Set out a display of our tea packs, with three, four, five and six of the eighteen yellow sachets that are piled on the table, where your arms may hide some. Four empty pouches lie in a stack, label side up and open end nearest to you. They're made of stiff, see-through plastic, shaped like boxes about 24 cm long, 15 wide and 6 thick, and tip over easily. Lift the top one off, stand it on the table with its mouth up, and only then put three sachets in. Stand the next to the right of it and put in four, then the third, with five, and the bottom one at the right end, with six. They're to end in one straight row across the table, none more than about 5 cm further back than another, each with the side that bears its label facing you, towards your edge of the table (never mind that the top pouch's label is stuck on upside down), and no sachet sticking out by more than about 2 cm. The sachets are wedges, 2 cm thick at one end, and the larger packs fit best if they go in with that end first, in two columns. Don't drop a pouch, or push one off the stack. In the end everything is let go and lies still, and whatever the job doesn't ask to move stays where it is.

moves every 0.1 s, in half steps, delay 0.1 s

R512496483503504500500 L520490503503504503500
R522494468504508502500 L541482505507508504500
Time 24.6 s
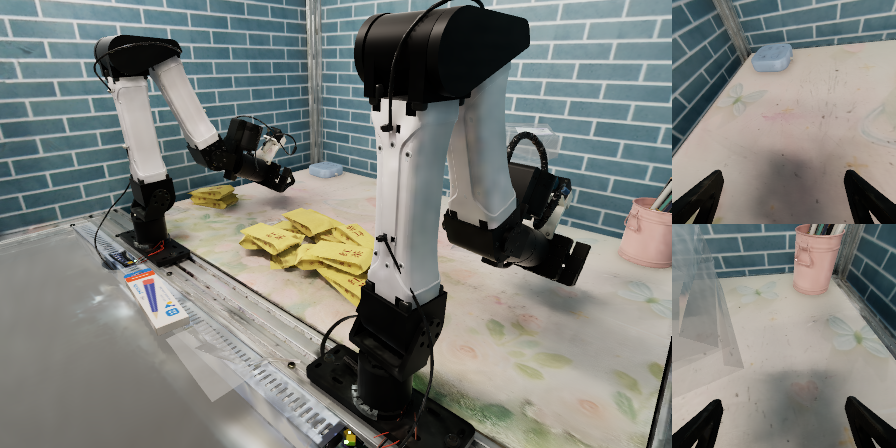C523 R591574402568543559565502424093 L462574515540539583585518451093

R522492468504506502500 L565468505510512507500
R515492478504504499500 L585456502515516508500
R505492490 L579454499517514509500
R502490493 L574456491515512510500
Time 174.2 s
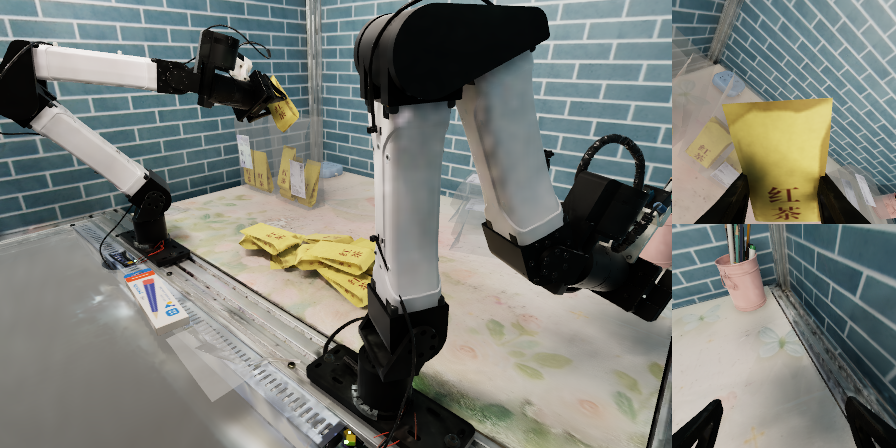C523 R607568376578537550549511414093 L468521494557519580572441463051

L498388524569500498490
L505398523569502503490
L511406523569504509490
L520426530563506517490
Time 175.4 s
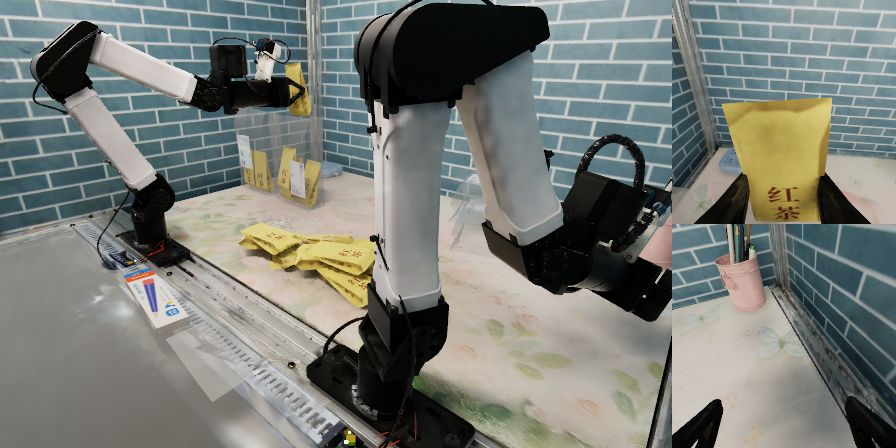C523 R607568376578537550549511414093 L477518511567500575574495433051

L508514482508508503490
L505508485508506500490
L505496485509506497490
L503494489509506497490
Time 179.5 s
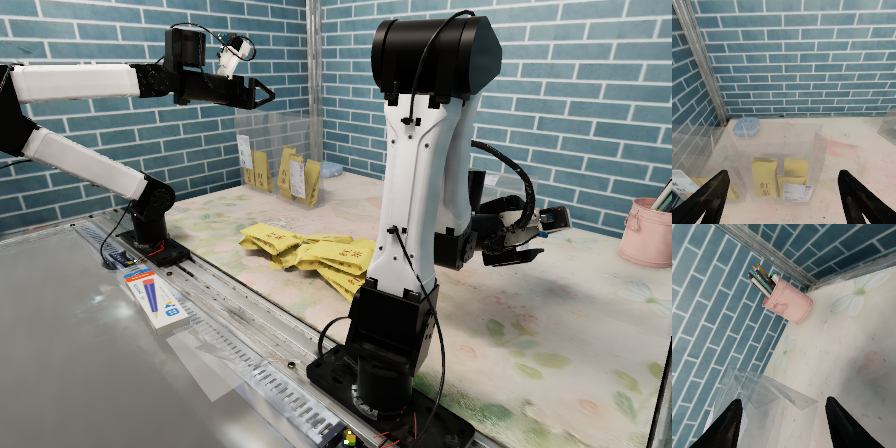C523 R586563406591512541510588453059 L457519492568517571572501431087

R482480522561524506495 L458506473488496508500
R490486512548520504500 L471510481490498507500
R490488507542516504500 L474508484491498505500
R490488504537514504500 L476502487493496504500
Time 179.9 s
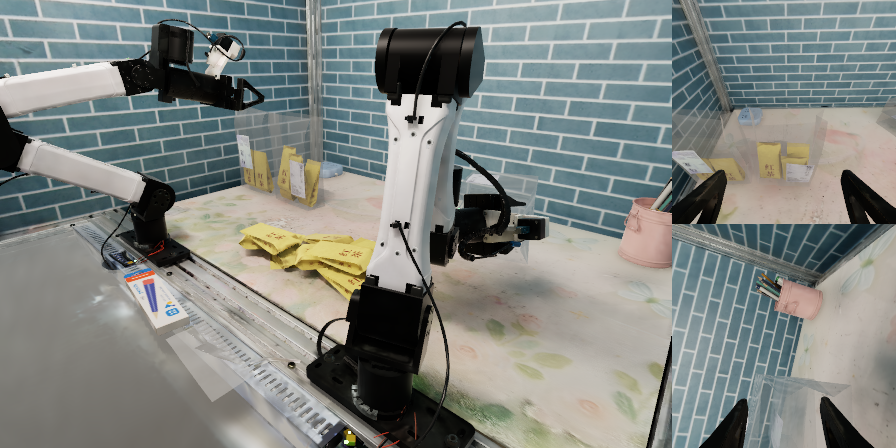C523 R583561410593506536505596473055 L452520489567522571573501431088

R486492508534510504500 L476496487496498501500
R488494508528510504500 L481492488
R489498505523508503500 L479492490497496500500
R489500503520508503500 L479492487
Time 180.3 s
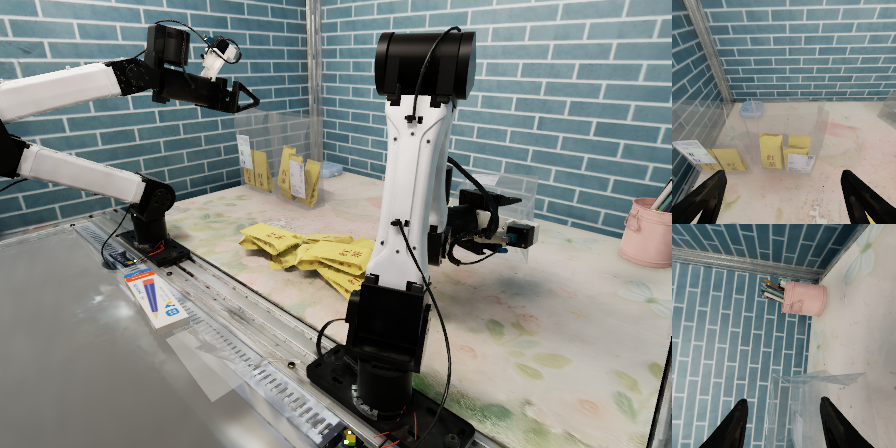C523 R581560411594502534502599488055 L450522488566524571573501432088

R487502504518506505500 L479492487496496501500
R489504503517506503500 L479490487
R493504501511506503500 L483488491
R497504500504504502500 L486490494
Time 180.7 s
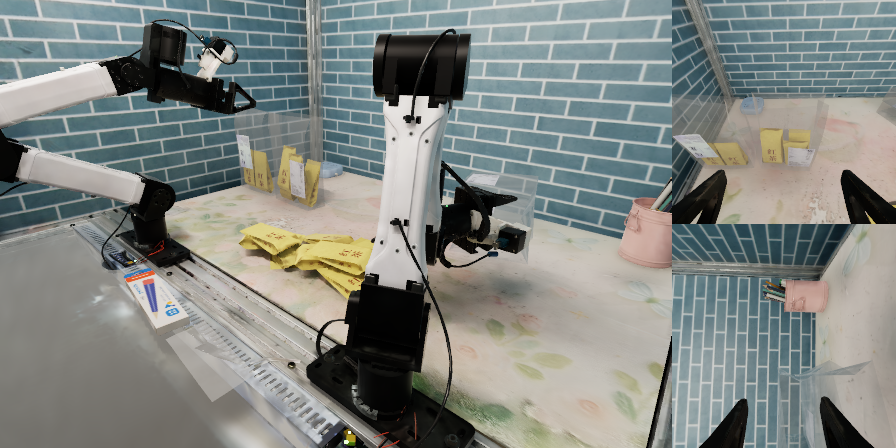C523 R579559412595500532501600497055 L448522486566526570573501432088

L489488497
L490486495
L492484497
L490484498
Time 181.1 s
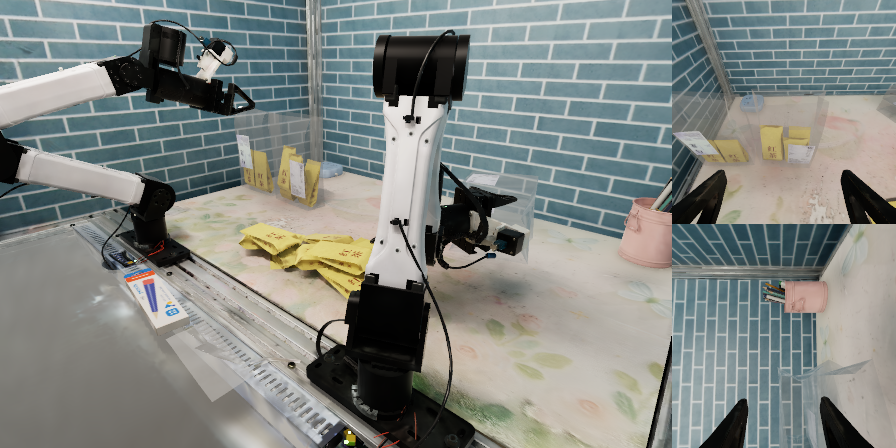C523 R579559412595500531500600499055 L448523486566527570573501432088

R499504501 L492486500
R499504501 L494492500
R500504500 L497498500
hold
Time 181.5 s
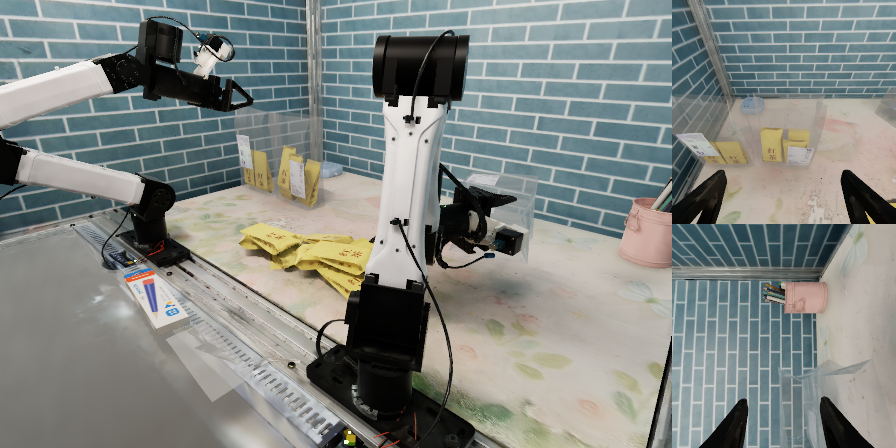C523 R579559412595500531500600499055 L447521485566526571573500432088

hold
hold
hold
hold
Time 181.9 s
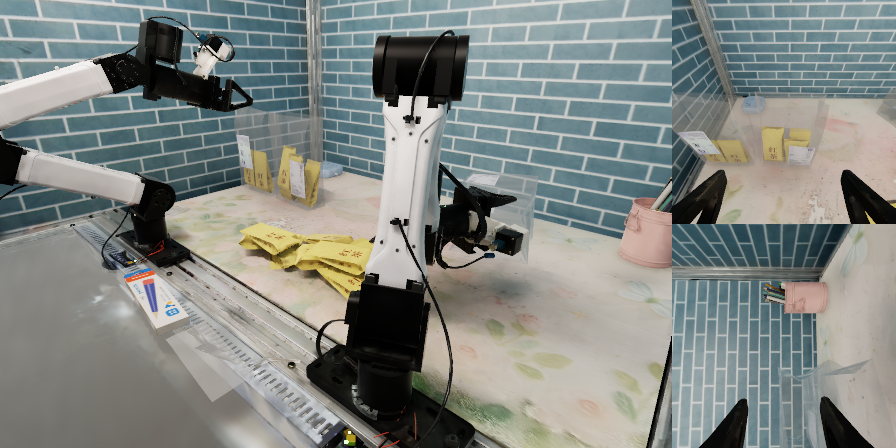C523 R579559412595500531500600499055 L447521485565526571574500433088

R506500524500502500500
R511498544503502500500
R511498544
R512502539
R513506529
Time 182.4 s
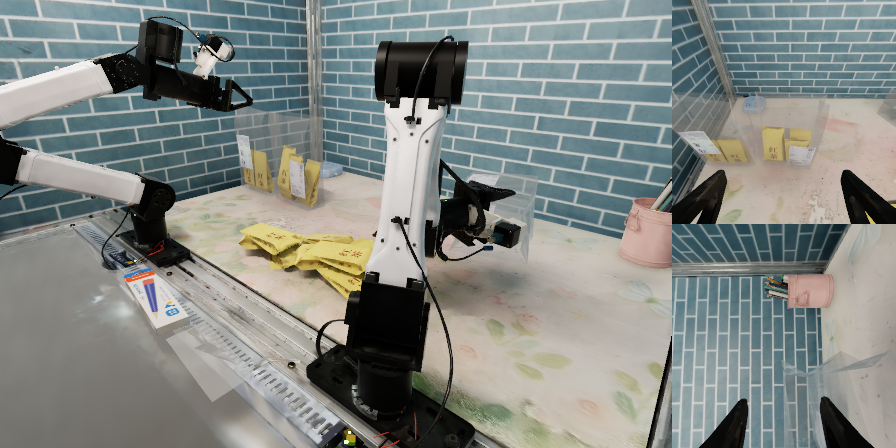C523 R581558418595499530501600502055 L447521485565526571574500433088

R516506532
R512506522
R511506517
R511508514
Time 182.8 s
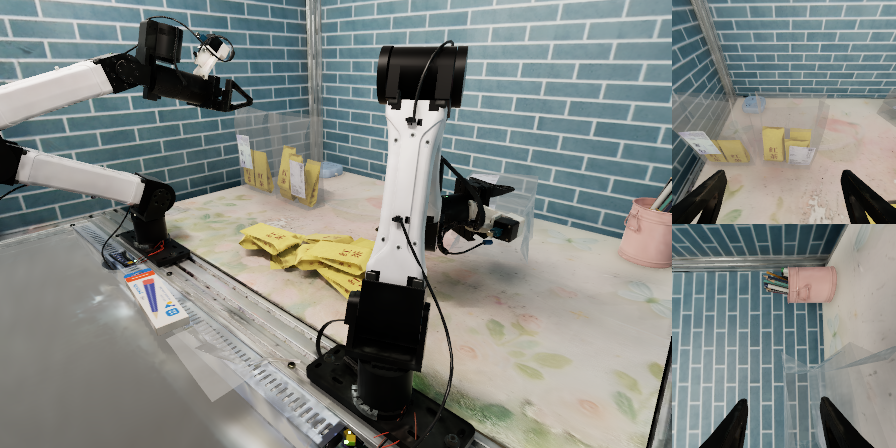C523 R582558423595499530501600502055 L447521485565526571574500433088

R512506516
R511504517
R509504516
R511504514
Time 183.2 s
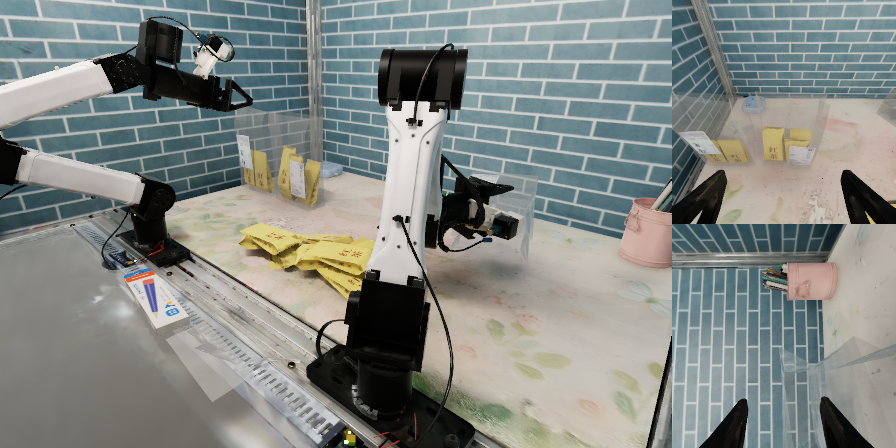C523 R583559426595499530501600501055 L447521485565526571574500433088

R510506513
R508504509
R507504504
R506504500
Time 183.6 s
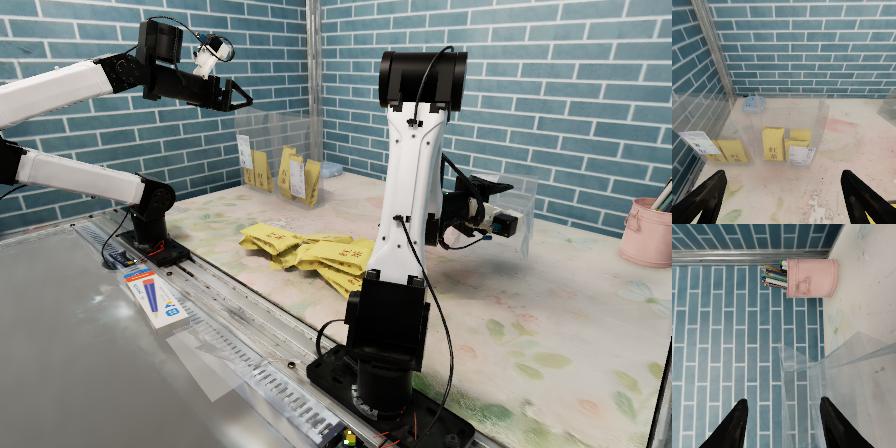C523 R584559428595499530501600501055 L447521485565526571574500433088

R506502500
R506502500
R506502500
R506502500
hold
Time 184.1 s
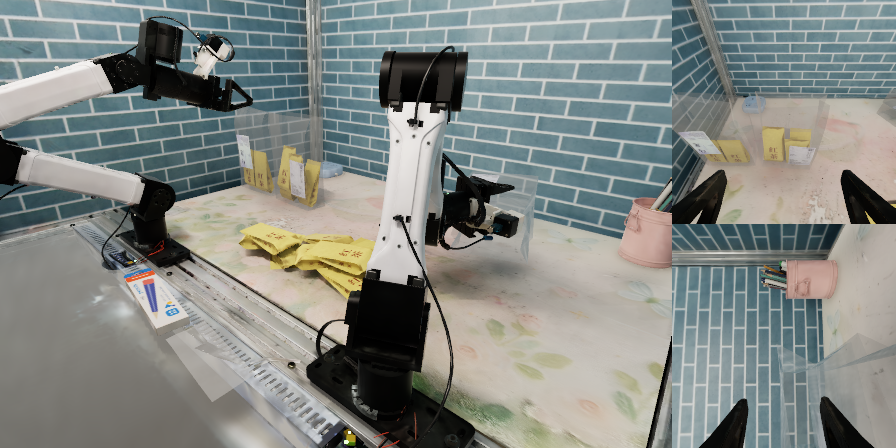C523 R584559427596499529500600500055 L447521485565526571574500433088

hold
hold
hold
hold
